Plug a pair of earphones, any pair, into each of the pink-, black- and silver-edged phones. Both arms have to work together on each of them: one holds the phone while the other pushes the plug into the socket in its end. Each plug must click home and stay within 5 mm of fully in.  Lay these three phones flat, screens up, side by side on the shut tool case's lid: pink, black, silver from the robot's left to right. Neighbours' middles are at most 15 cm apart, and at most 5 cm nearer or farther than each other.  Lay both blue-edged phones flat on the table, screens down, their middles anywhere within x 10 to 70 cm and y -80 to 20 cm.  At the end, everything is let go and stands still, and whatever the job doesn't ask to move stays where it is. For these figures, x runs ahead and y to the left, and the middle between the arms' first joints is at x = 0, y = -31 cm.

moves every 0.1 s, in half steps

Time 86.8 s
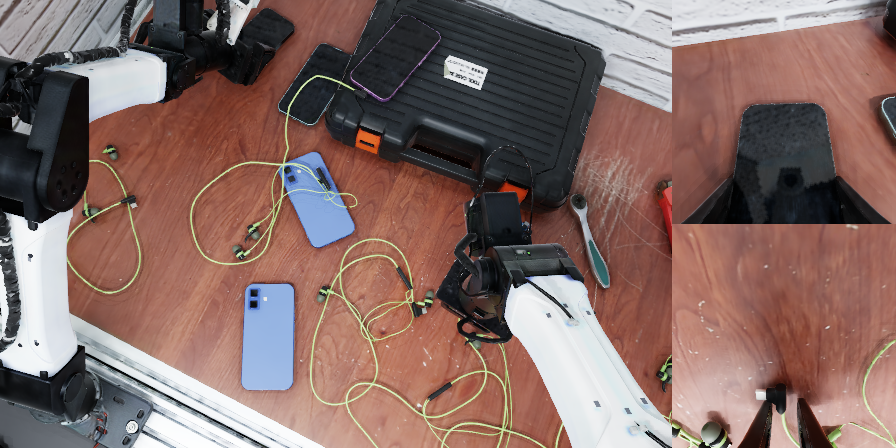C572 R553690279503600502583499444021 L473688392550561561577500437072

L500510496497502499460
R494500496 L500510496497502499460
R489498496 L500510496497502499460
R489496496 L499432494
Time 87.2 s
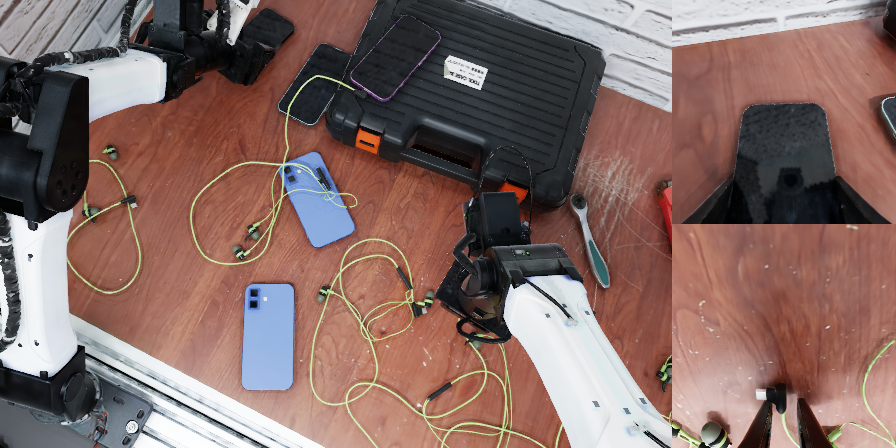C572 R553690279504600503583498444021 L473688392550561561577500437072

R492498497 L500354496
R494502496 L499316494
R496504497 L503282501
R496508497 L535254494510502480490
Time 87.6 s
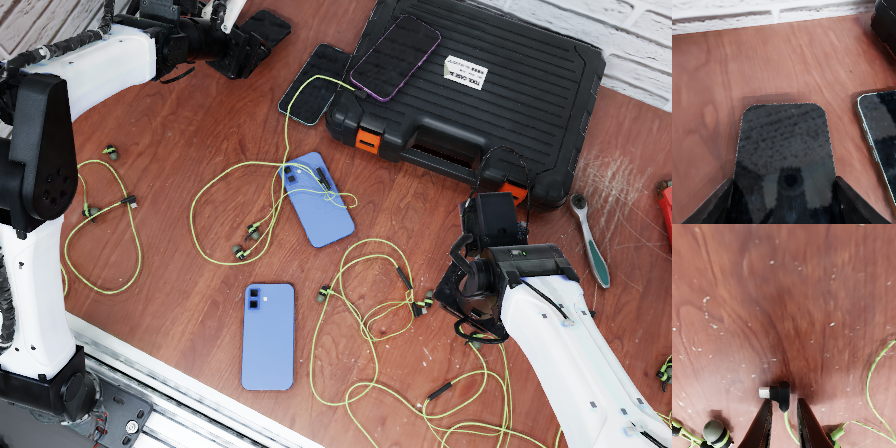C572 R553690279504600503583498445021 L473680388548570553578494437072

R497510499 L568242479510502464490
R496510497 L599252451503504450490
R496510497 L621262434498508439490
R496510497498500501480 L627272427495506434490
